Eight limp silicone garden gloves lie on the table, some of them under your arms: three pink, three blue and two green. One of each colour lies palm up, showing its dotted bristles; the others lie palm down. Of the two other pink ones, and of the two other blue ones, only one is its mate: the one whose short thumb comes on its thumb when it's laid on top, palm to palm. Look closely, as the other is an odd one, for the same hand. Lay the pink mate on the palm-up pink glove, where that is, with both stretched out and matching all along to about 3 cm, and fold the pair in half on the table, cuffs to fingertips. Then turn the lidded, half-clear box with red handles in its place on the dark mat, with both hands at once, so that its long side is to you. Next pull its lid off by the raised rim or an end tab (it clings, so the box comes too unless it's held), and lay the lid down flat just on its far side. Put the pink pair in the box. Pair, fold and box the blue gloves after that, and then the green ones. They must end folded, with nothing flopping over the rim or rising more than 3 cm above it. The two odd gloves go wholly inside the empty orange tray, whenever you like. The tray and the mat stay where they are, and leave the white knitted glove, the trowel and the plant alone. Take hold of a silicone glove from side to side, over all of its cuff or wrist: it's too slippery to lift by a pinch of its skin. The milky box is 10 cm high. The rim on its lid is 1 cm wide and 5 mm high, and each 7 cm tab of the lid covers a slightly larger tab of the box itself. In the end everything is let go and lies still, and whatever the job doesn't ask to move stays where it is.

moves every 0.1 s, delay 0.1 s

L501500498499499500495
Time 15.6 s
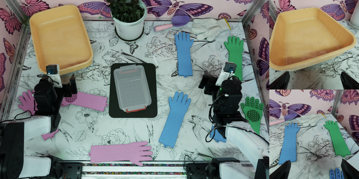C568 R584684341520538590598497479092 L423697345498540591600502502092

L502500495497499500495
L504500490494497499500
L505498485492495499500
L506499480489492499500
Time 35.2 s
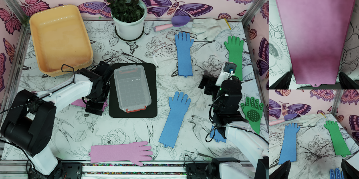C568 R584684341520538590598497479092 L462716318500600499522501598086

L502504500
L501504500
L501504500
L501504500
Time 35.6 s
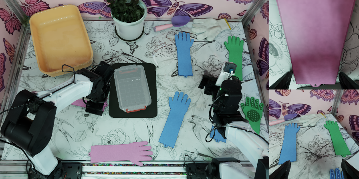C568 R584684341520538590598497479092 L462716318500600500522500598086

L501503500
L501503500
L501503500
L501502500
L501501500
L501501500500501500465
L501501500500501500465
L500501499500501500481
L500501499499501500486
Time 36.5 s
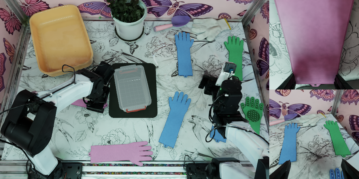C568 R584684341520538590598497479092 L463716318500600500522500598066

L500501499499501500486
L500501499500501500486
L502495499499500498490
L504489498498500495490
L506477498497501491490
L508465498497501487490
L505454498496501484490
L498445502497500483490
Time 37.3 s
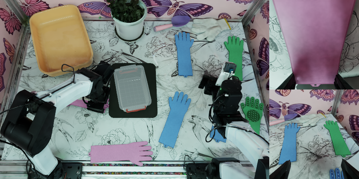C568 R584684341520538590598497479092 L465714317506600496523502597066

L488444505498500484490
L482448504498501485490
L476454503498502487490
L472458503499503488490
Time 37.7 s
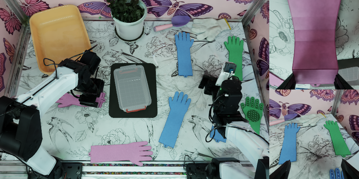C568 R584684341520538590598497479092 L461703319520598494521502598066

L468463504499503488490
L466467504500503488490
L464471504500503488490
L465476504500504488490
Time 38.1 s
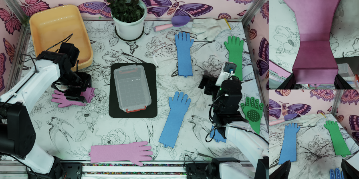C568 R584684341520538590598497479092 L449696323532594492519502598066

L465483505499504488490
L466490505499504488490
L468497505499504489490
L471498504500504490490
